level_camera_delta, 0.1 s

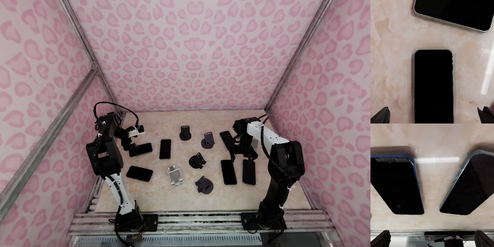R 294 794 388, -1 94 -33, 100 0 -2, 90. L -311 787 515, 43 89 12, 28 -1 -96, 90. Camera 885, -1 77 64, 100 2 0

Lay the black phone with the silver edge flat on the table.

done
